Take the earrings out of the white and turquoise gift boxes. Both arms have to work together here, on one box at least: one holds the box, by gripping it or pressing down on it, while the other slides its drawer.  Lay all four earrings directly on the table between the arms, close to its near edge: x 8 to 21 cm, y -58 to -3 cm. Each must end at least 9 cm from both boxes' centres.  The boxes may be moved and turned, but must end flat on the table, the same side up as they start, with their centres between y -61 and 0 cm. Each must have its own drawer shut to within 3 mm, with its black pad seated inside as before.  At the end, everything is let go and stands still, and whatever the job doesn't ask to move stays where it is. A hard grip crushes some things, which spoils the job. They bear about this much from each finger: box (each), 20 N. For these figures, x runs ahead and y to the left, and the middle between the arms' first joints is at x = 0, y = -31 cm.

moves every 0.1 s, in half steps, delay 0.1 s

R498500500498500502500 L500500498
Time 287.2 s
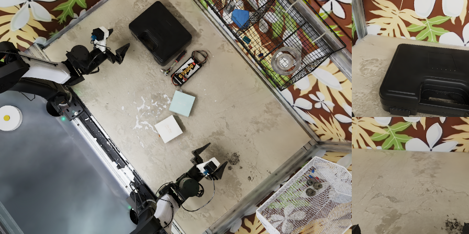C585 R540705232574521564566498425095 L443702348565519574575496434095

R496500502 L501500494500502500500
R481502512487502513500 L505502471496512504500
R468500519480506524500 L509504449493522509500
R445500534466510542500 L515506408490540515500
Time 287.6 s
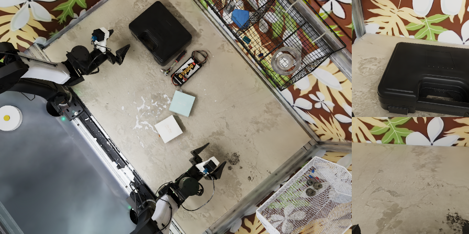C585 R537705233572527564567497426095 L444702346567521571573496432095

R433518535452516559500 L523514377484554522500
R420552526434522577500 L527534352481564534500
R408578510421526587500 L524552341480570544500
R399584496415528591500 L521562335483572552500
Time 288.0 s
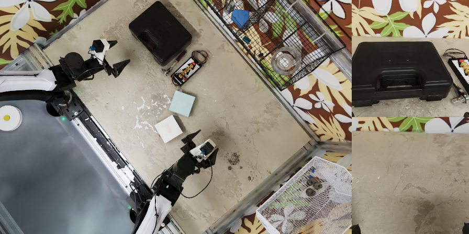C585 R527700247561554557567502426095 L448699325584527547550497413095

R392574491415526591500 L521554335487572552500
R390562485419526589500 L519542337493572549500
R385550482423524589500 L518534341497570547500
R380542484427522588500 L514526350500566542500
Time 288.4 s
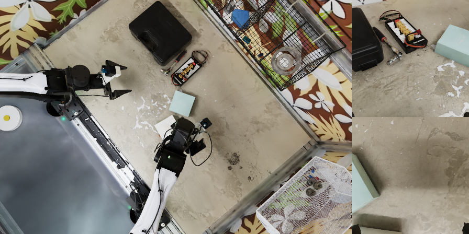C585 R514707255534590527560502420095 L453705298587549511513500401095

R376530489431520588500 L515520356504564538500
R388520484440516577500 L510514386505552530500
R399510478449514568500 L509506413506540521500
R424500470461510548500 L505500449503524512500
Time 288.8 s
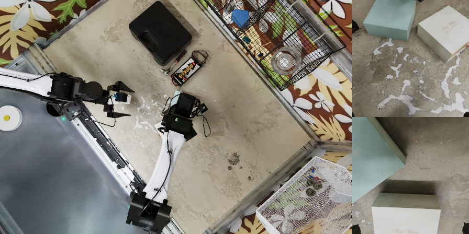C585 R503711261503600504555502416095 L455708279577563489485501401095

R444494468471506533500 L503496472503514506500
R463492470480504520500 L503492488500508502500
R473492475485502512500 L505490491
R480494482489502507500 L507486493
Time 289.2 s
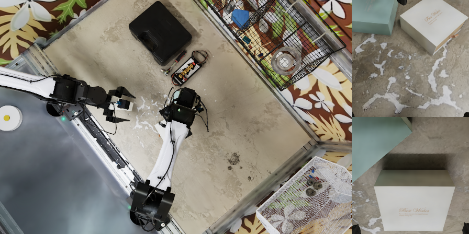C585 R497712259488599494552501414095 L455710275573567485478501402095

R484494486490500505500 L508484495
R487494487490500505500 L510484495
R491496489492500503500 L508486495
R495498490 L504494496
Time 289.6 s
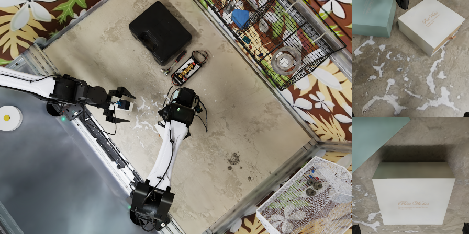C585 R495711258486599491551500414095 L456708275573566483477501403095

R497500492
hold
hold
hold
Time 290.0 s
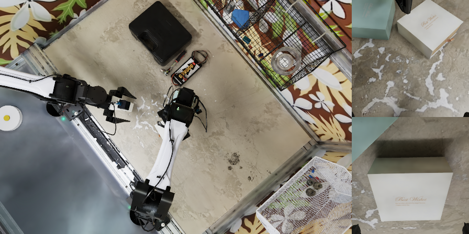C585 R495711257485598490551498414095 L456708274573566483476501403095

hold
R498510502496500496500
R496518504489500493500
R491528509470500481500
R489534511455500471500
R492534505457500470500
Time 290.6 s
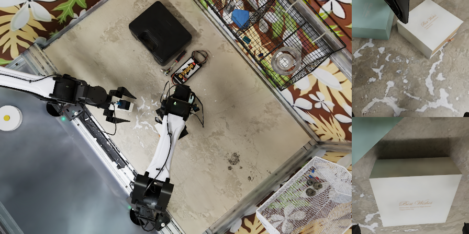C585 R492715261490597480552487416095 L456708274573566483476501403095

R497530486463502474500
R511516467474504483500
R517506468487504487500
R525498467493504491500
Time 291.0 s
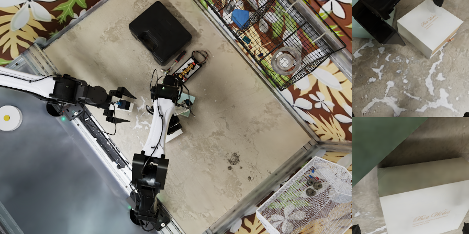C585 R489720261498594467551472419095 L456708274573566483476501403095

R526498461493502493500
R527490469502502496500
R528480477510502497500
R525480487524500503500
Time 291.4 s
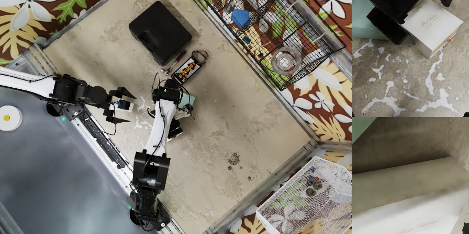C585 R491722255498592462549467419095 L456708274573566483476501403095

R519484494535498510500
R518506500542498518500
R517524510546498521500
R520534522540496518500
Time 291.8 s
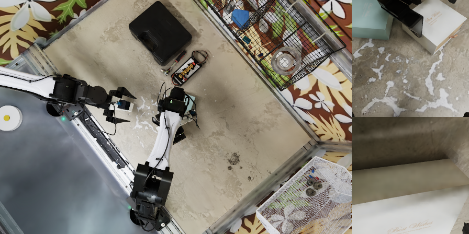C585 R493722252492596473550480416095 L456708274573566483476501403095

R521536532533496513500
R520520534527494507500
R515510527521496504500
R510506515514496503500
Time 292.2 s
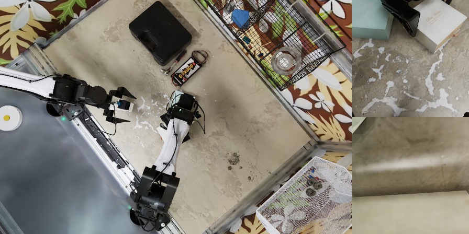C585 R496727254486598485550494414095 L456708274573566483476501403095

R505504508510496501500
R504502504506496501500
R504500504506498501500
R504500502
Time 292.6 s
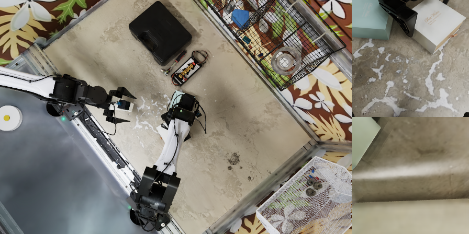C585 R497728256486598488551497414095 L456708274573566483476501403095

hold
hold
R504494502
R504492502
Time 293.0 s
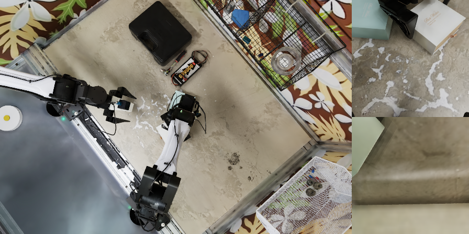C585 R496729256485598489552498415095 L456708274573566483476501403095

R502492500
R500492500
R500494500
hold
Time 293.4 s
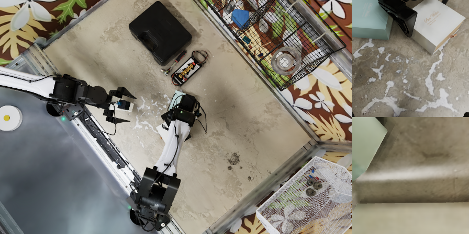C585 R497728256485598490552500414095 L456708274573566483476501403095

hold
R500500498498500500495 L502500498500500500460
R500500498498500500495 L504502496500500500460
L511510473500500500460
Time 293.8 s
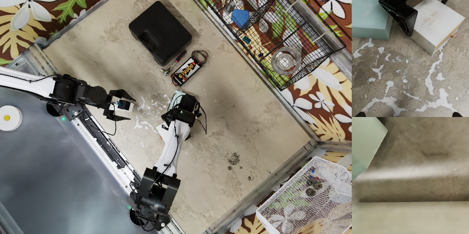C585 R497728256485598490552499414092 L456708274573566483476501403066

L521516454500500498472
R500492496498502500500 L536528418500498498482
R499486492498506500500 L552530400499492494495
R499480476498520500500 L567526386497490490500
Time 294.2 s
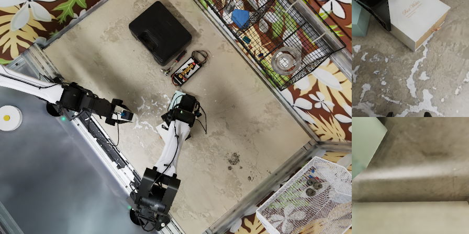C585 R497728256485598490552499414091 L457717261568571480470502405028

R500474464500534498500 L577516387495486486500
R500480446500548498500 L573502412492482485500
R500488440500558500500 L561496431492484485500
R498498440502564500500 L543488465493484487500
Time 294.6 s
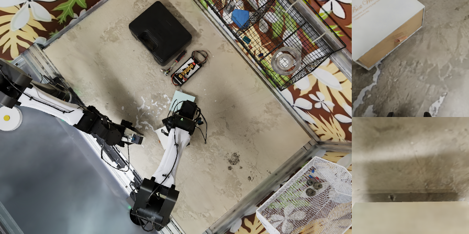C585 R496724247484598491536497407091 L465722243569569480470503405028

R498502444502566500500 L529490487495488490500
R497504452504570500500 L518490500497490494500
R500504460506574497500 L514490501500492496500
R499510474506568497500 L510492501500494498500
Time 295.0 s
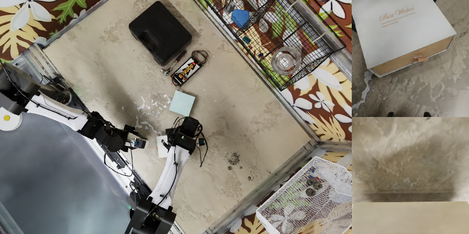C585 R495724236482598496504497400091 L468722241572567482474502404028

R501514486504562498500 L508494501
R502518504504544500500 L506498503
R505522508504528500500 L506498503
R505518512504516500500 L504500504
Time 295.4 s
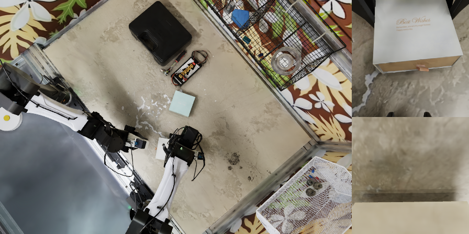C585 R495726233483599500482497402091 L468721241573566482474502403028

R503516508504510500500 L502502504
R503512506502506500500 L498504504
R500512502 L498504502
R500508502 L498502502
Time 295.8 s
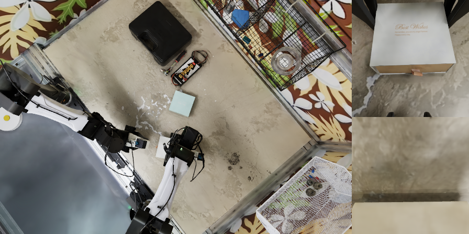C585 R495727234484599502478499402091 L469721241573566483476502403028

R500508502
R500508502
R500508500
R500506498
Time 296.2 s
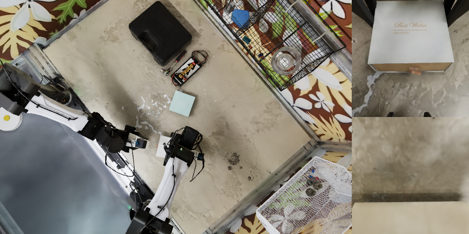C585 R496727234484599504477500403091 L469721241573567483476502403028

R498506498
R498504498
hold
hold
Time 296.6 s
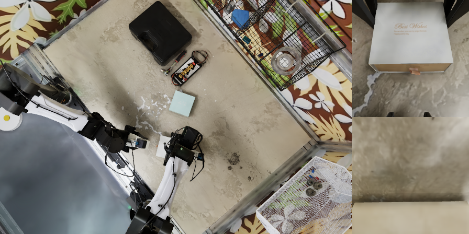C585 R496728234483599503476499403091 L469721241573567483476502403028

hold
R500500500500500500495 L502504498
R500500500500500500495 L504510498500500504500
R500500498500500500495 L519524490501498510500
R500500498500500500508 L532536483504498516500
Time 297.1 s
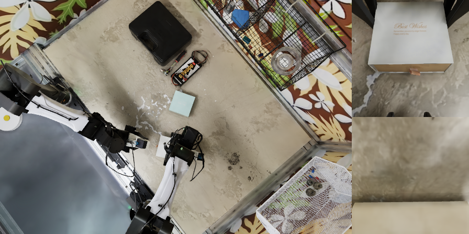C585 R496728234483599503476499403090 L470722241572568484476503403028

L542538478504498516500
L544534479501498514500
L535524488499500510500
L528516495499500506500
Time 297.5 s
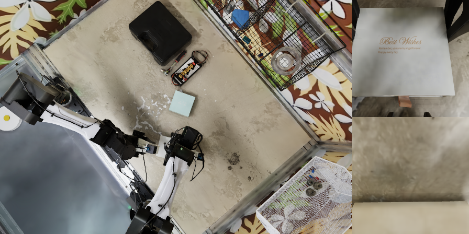C585 R495728234483599503476499403090 L478726236569571486477503403028

L512512499
L506512499
L502510500
L502508500
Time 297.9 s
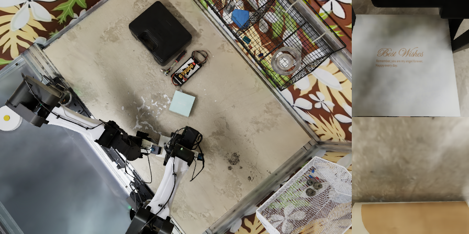C585 R496728234483599503476499403090 L479727236568572486477503403028

L502506500
L502506500
L502504500
hold
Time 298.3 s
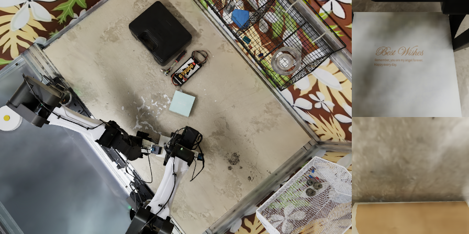C585 R496728234483599503476499403090 L479727236567573486477502403028

hold
hold
hold
L502500500500500500481
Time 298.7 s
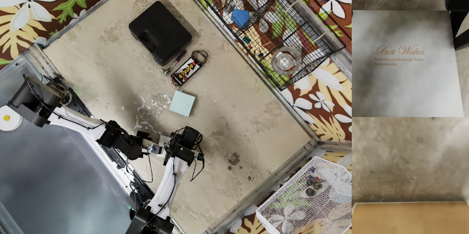C585 R496728234483599503476499403090 L479728236567573486477502403028

L502500500500500500481
L502500500500500498491
L500500496
L500498496
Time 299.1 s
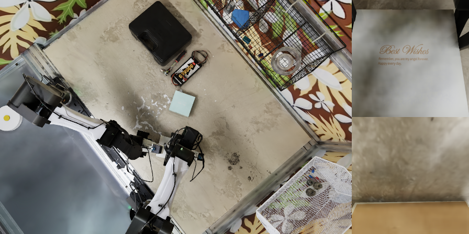C585 R496728234483599503477499403091 L480728237567573486477502403011

L498496496
L486494499498498498500
L474490503
L457490509
L439488514
L429490515
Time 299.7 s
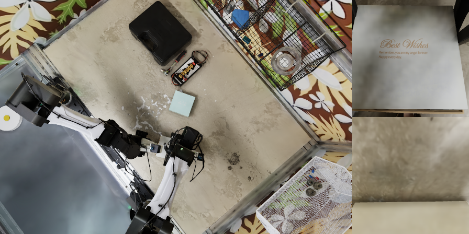C585 R496728234483599503476499403091 L476728238567573486477502403012

L431490515500496498500
L439494514
R502500504 L445500514500498498500
R502500504 L459500510
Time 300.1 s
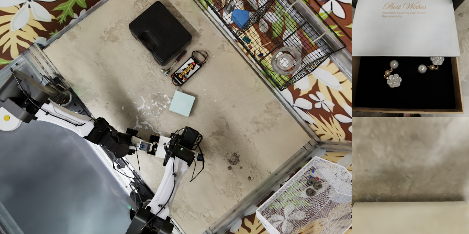C585 R495728234482598503476498403091 L467728239567573486477502403012

R502500504 L469500509
R505500506 L477500506
R505500506 L481498506
R503500506 L481498506
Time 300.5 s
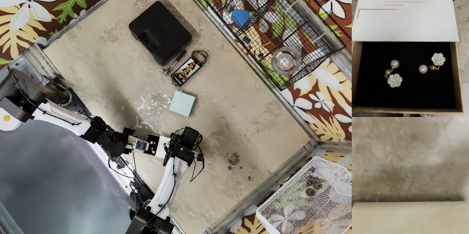C585 R495728234482598503476498403091 L465728240568572486478502403012

R503500506 L481500506
R504500504 L483498506
R504500504 L485498506
R502500504 L492500503
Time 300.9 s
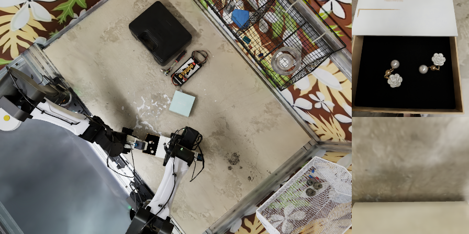C585 R495728234482598503476498403091 L464728240568572486478502402012

R502500504 L496500502
hold
hold
R502500502500500500514 L500498500502502500509
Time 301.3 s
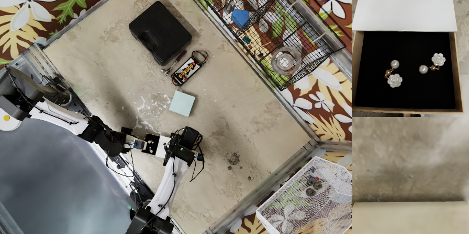C585 R495728234482598503476499403091 L463728240568572486478502402012

R500498502 L500498500500502500509
R500498498 L496496500500502500506
R498496496 L492496503
R498484496 L483482506503500506500
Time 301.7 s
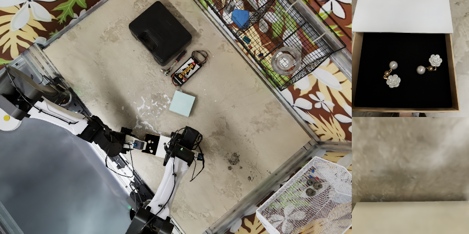C585 R495728234483598504476499403094 L463727240568572486478502402020

R498472496 L475468509503500512500
R498450496 L479450508507498525500
R500434496 L486436505508498537500
R517436488499500508500 L504448504511496549500
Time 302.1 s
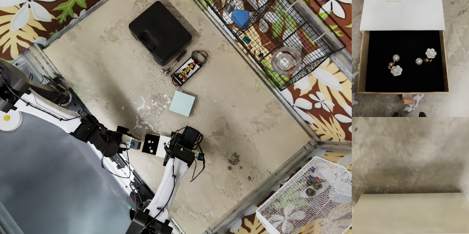C585 R496724235483598505476500403094 L460721240564575486477502403020

R534446476498500516500 L503476512516496561500
R557476464499498528500 L506516523520496572500
R564502459500494536500 L505548528524496580500
R541518468500490534500 L503556528523498584500
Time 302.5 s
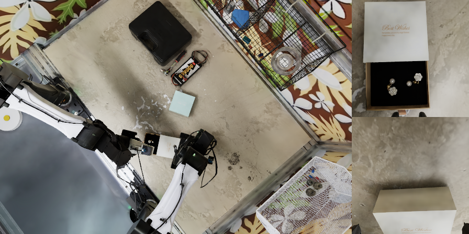C585 R508717233479597508471502404094 L469711238545589490479500402020

R512516479501486528500 L502548524521500582500
R485502493502486520500 L500536522518500575500
R480494500503488514500 L492532523517500569500
R484496500501494512500 L474530525514502555500
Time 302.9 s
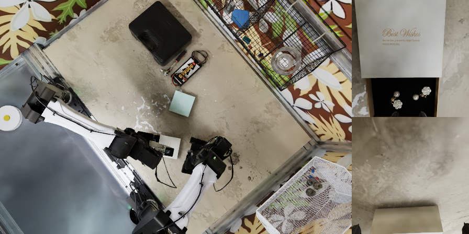C585 R512719230471595508474500403094 L477714238517599497481500402020

R486500497499496510500 L466528526513502543500
R486500497499498510500 L462524524509502531500
R486500497497498510500 L474520519506502521500
R488500497497498508500 L484520516504500516500
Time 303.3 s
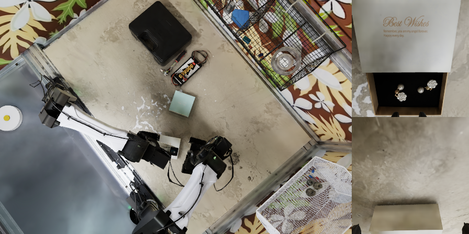C585 R511718230469595508475500403094 L474714239504600500480501402020

R492500497499498506500 L489520513503500514500
R496500498 L491520513503500512500
L495518511503500510500
L497512506503500506500
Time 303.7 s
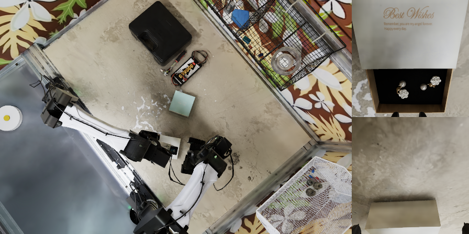C585 R510718230466594507476499403094 L473716240500600501480501402020

L498504500
hold
hold
hold
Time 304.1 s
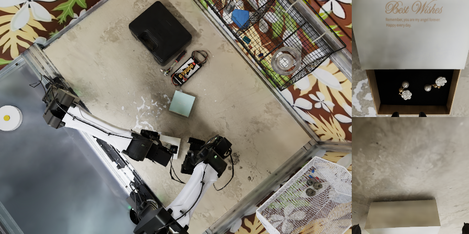C585 R510718230466594507476499403094 L473717241498600502480502402020

hold
L502504500
L502508502500496500500
L502526504500492500500
L505546506500488500500
L503558506500490500500
L503562506500490500500
L504544504500492498500
L506528501500494498500
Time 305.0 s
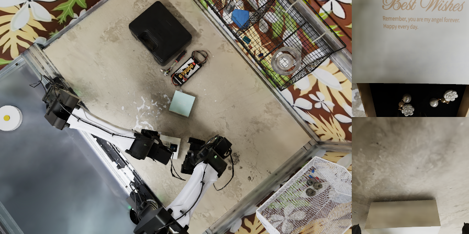C585 R510718230466594507476499403094 L472724241497600503482502402020

L506516501500494498500
L504514504
L502514504
L500512504
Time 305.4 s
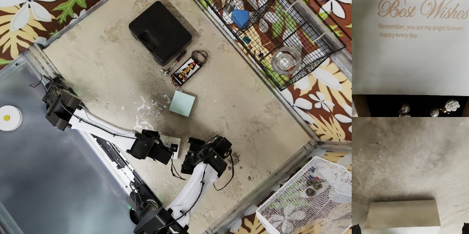C585 R510718230466594507476499403094 L473725241498600502483502402020

L500510504
L498508504
L498506504
L498504502
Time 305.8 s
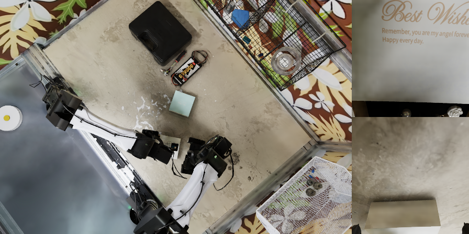C585 R510718230466594507476499403094 L473726241498600502485502401020

hold
hold
hold
L498500500500502500495
L500500500500502500495
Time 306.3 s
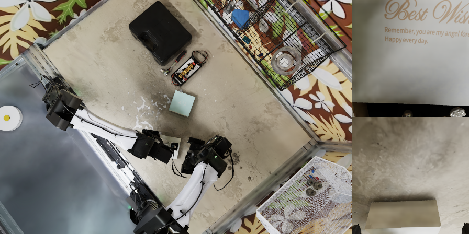C585 R510719230466594507476499403094 L473727242498600502485502401019

L500500500500502500494
L500500500500502500494
L500496500500502500495
L500494500500500500495
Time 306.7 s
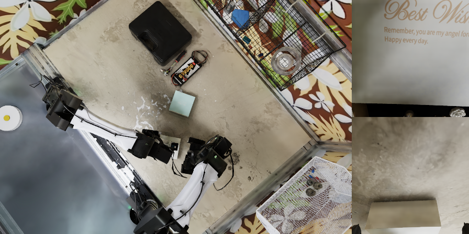C585 R510719230466594507476499403094 L473727242498600502485502401013

L500472500500500500495
L500452498500500498495
L494422503500506498507
L488396505498512498500
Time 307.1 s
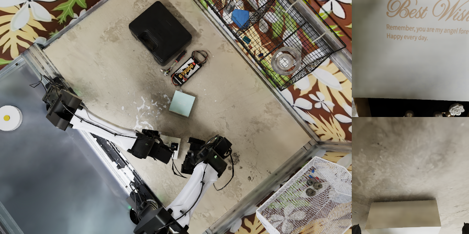C585 R510719230466594507476499403094 L473725242497600502485502401013

L458392520498532498500
L431390535498550496500
L403416550498570496500
L389448558498582496500
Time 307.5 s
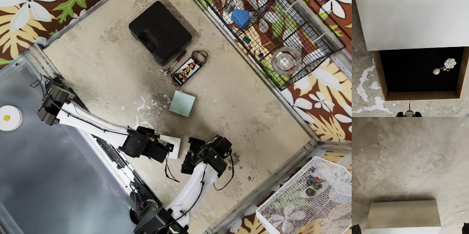C585 R510719230466594507476499403094 L464713246497600503468502405013

L401502553498582496500
L422538542495578492500
L461562526493560489500
L489572511492544485500
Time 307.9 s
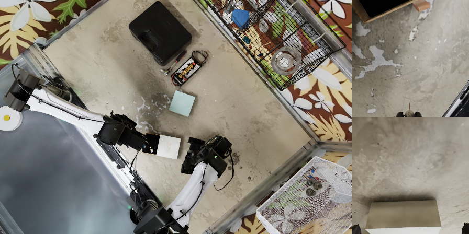C585 R510719230466594507476499403094 L445719256491599505437498423013

L518556496490528483500
L529542489492516481500
L533524487492510483500
L523520492497506488500
